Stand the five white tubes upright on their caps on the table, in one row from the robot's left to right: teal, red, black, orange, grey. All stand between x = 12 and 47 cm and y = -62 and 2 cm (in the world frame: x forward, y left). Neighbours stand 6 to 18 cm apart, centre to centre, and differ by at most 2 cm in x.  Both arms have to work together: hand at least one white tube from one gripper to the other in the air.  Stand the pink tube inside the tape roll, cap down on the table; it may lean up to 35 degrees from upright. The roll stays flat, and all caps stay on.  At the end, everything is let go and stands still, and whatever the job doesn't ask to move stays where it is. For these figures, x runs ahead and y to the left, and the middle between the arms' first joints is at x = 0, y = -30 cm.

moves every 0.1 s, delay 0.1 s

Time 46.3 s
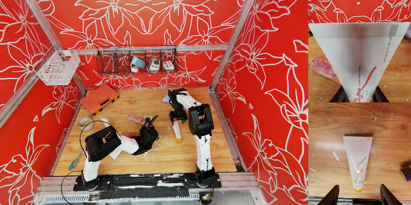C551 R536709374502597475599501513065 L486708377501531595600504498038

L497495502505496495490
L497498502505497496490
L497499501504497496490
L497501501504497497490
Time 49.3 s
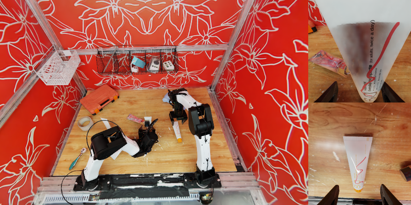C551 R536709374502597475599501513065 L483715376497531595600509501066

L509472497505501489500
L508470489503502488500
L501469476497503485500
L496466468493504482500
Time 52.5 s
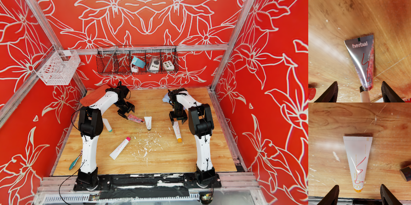C551 R536709374502597475599501513065 L454711394528596496560485578066

L500490509492492494500
L501491509491492494500
L502491509493493495500
L502492505494494495500
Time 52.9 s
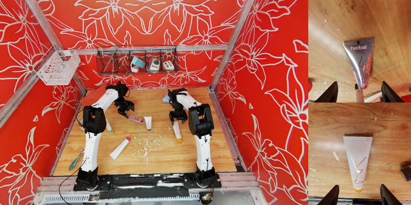C551 R536709374502597475599501513065 L454712397532594489554491584066

L501491501495495496500
L502489502498496496500
L501489505501497497500
L500489506502498498500
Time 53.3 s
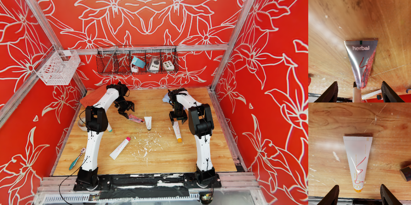C551 R536709374502597475599501513065 L455712396534593484551496586066

L500489507503499498500
L500489507503499498500
L500491506503499498500
L500494504
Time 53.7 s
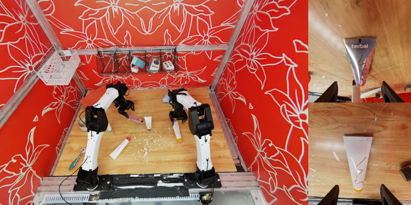C551 R536709374502597475599501513065 L455711397535592485550495586066

L501496503
L501496502
L501497501
hold
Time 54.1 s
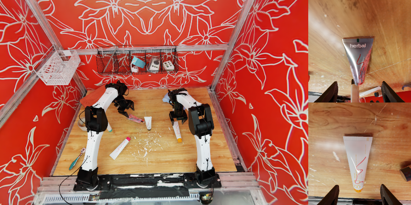C551 R536709374502597475599501513065 L455710397536592486550494586066

hold
hold
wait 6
L500498501
L500497501
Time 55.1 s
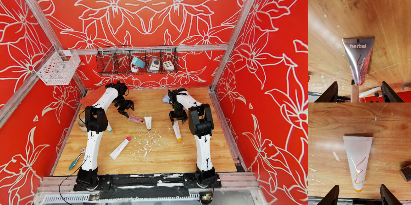C551 R536709374502597475599501513065 L455710397536592486550494586066

L500497501
L500497501
L500497501
L500497501
L503502499500500500500
L506507497499500501500
L510517494498501501500
L511525492497501502500
L513528492496501502500
L511521495
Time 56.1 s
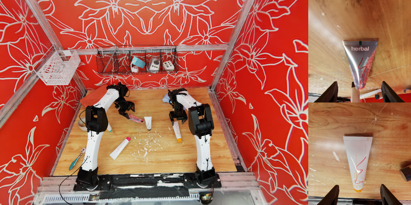C551 R536709374502597475599501513065 L456714396536592484550496587066

L509521498
L506524496
L506525495
L506522495
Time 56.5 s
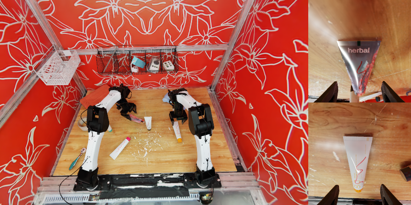C551 R536709374502597475599501513065 L458718395535592484550496587066

L507520496
L505516497
L505516497
L505517496
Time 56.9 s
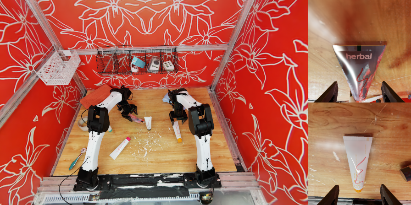C551 R536709374502597475599501513065 L459720395535592484550496587066

L505518495497501502500
L504517494497501502491
L503515495497501501491
L502515495497501502495
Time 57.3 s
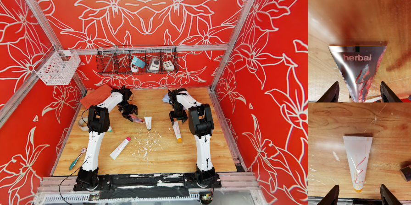C551 R536709374502597475599501513065 L460721395535592484550496587060

L501515495497501502500
L501515495497500502500
L501515495497500502500
L501514495497501502460
L501512496497501501460
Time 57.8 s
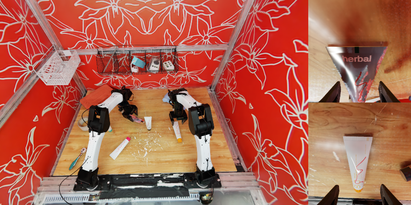C551 R536709374502597475599501513065 L461722395535592484550496587049

L500511497498500501461
L500515496497501501478
L500517496497501502495
L500517495497501502500
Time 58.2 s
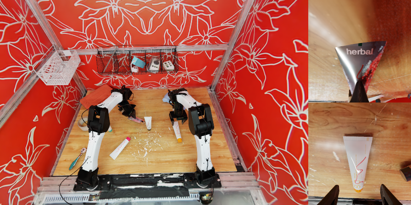C551 R536709374502597475599501513065 L461720395536592485549495587000

L500516495497501502500
L500516496497501502500
L500516495497501502500
L500516496497501502500
L500516496497501502500
L500516496497501502500
L500516496497501502500
L500516496497501502500
L500516495497501502500
L500516495497501502500
L499511496497501501520
L499506496498501501520
L495497498499502501538
L489486498499502501524
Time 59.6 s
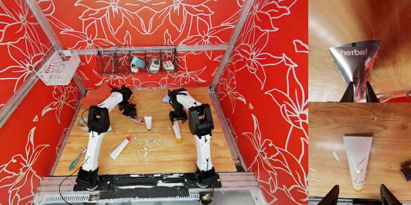C551 R536709374502597475599501513065 L461720396537592486549493587025

L486479500499503501535
L485471506502503499524
L486473507502502499512
L485479503
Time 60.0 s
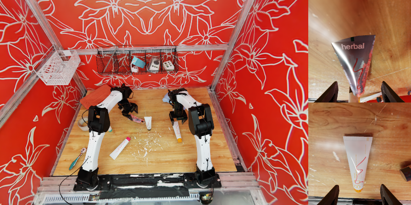C551 R536709374502597475599501513065 L460716396536592486552493585066

L488486500
L491491499
L493494499
L493494500
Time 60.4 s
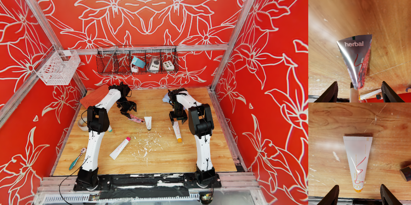C551 R536709374502597475599501513065 L458714397535592485552494585066

L493493502
L494493502
L496495502
L498498500
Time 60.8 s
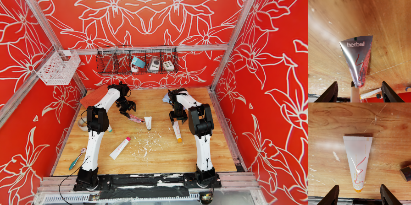C551 R536709374502597475599501513065 L457713397536592485552494585066

hold
hold
hold
hold
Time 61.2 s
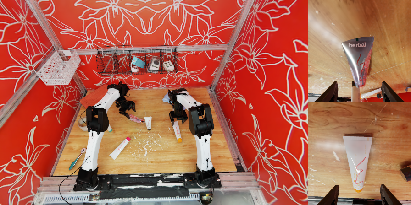C551 R536709374502597475599501513065 L456712397535592485552494585066

L503504499
L505509498499499501500
L508519496498498501500
L510524495497498501500
L511527494497498502500
L511520496
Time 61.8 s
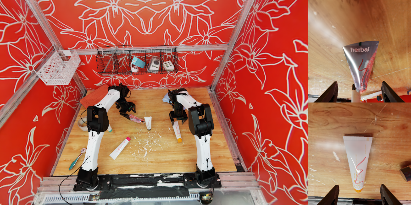C551 R536709374502597475599501513065 L457716396535592483551496586066

L511519497
L509518498
L508519497
L507518497499498501500
